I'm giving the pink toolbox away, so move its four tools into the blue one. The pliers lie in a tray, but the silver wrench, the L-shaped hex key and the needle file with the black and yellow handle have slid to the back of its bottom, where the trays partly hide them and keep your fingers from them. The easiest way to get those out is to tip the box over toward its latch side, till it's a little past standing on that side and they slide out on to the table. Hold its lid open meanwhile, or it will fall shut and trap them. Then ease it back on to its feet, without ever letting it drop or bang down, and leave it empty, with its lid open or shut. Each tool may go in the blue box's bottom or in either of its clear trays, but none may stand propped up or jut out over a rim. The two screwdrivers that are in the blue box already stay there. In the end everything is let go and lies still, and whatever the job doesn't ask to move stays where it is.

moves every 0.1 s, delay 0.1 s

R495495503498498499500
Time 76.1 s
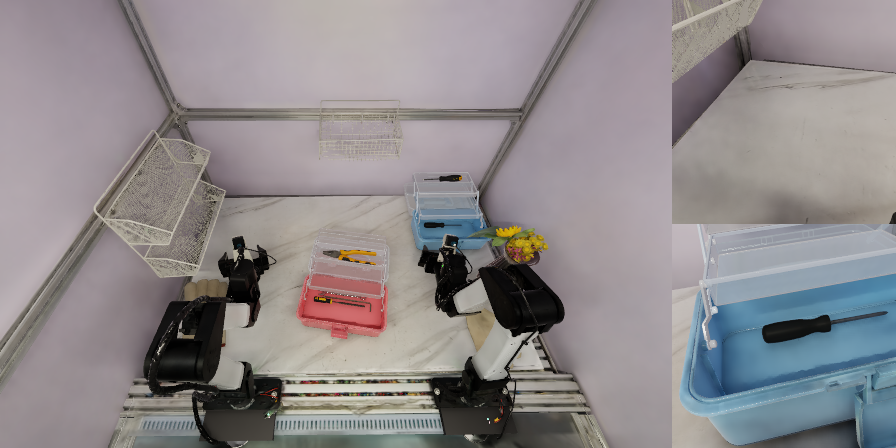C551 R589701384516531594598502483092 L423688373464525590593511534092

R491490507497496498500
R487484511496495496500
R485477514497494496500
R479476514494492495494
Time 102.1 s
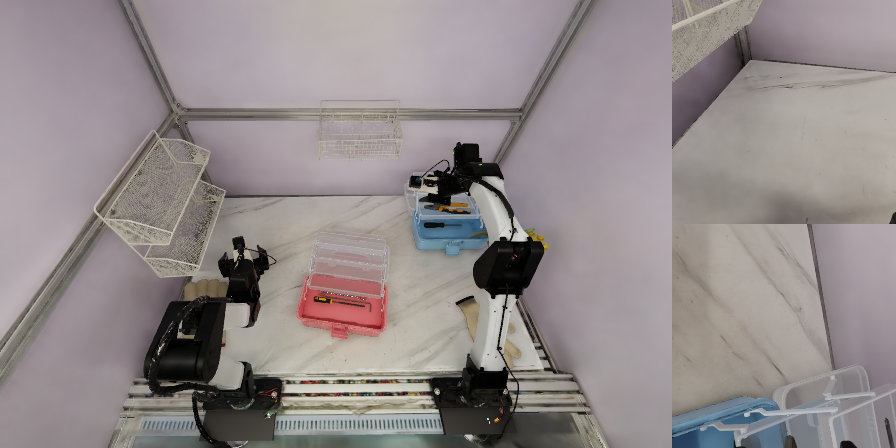C551 R569665414458577548511452587041 L423688373464525590593511534092

R459456477504498515500
R459458477503498516500
R459460478503498516500
R460463477502498516500
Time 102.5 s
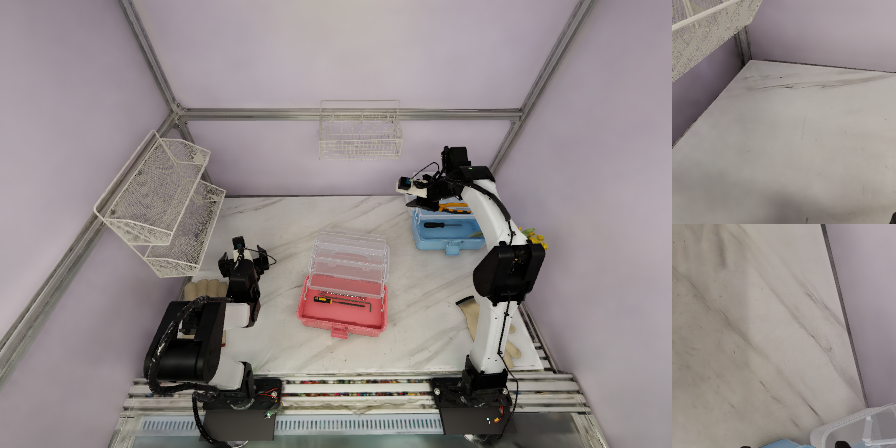C551 R557664406449575542515460590038 L423688373464525590593511534092

R460465477502498516495
R461466477501498516495
R462468477501498516495
R462469477501498516500
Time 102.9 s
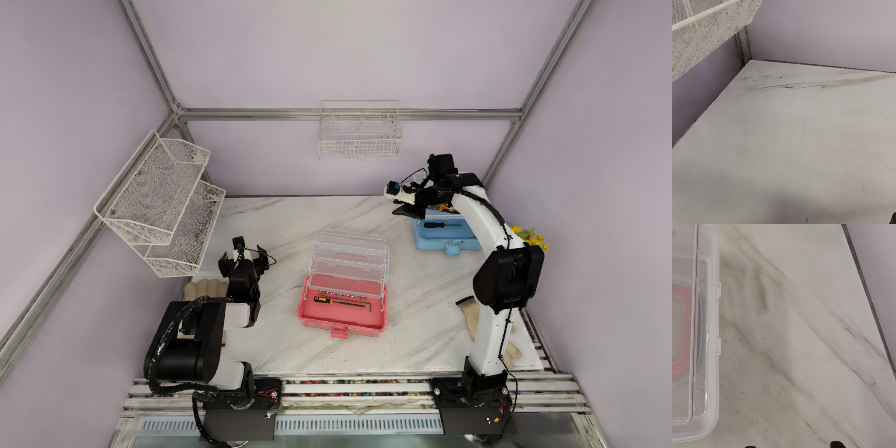C551 R545666398441573534518470594033 L423688373464525590593511534092

R463473476500498516500
R464474477500498517500
R465476477500497517500
R467477478500497517500
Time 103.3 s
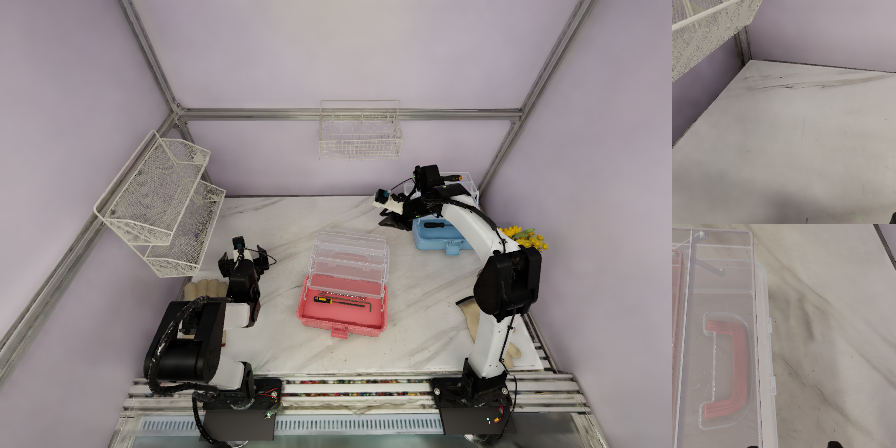C551 R534670389434571526519483597031 L423688373464525590593511534092

R468479479500497516495
R470478481500497515495
R476473488503498513500
R480472492504498513500
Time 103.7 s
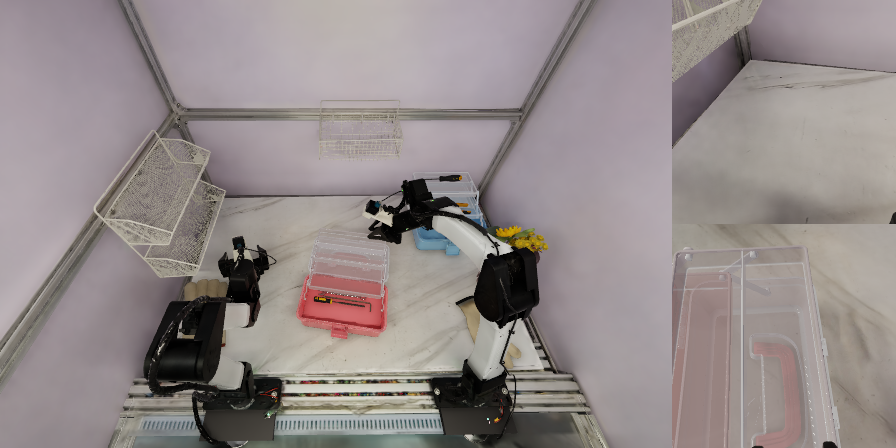C551 R525677381428567517519496598027 L423688373464525590593511534092

R484471493505498512500
R485472493505498512500
R486471494505497511500
R489468498507497510500
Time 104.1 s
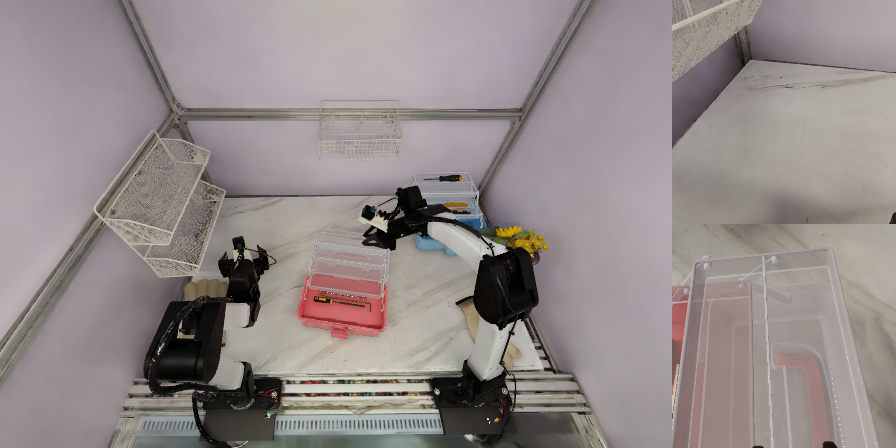C551 R521680377425565513519502598027 L423688373464525590593511534092

R490467499508497510500
R491469498507498509500
R491472497506498509500
R490470497507497509500
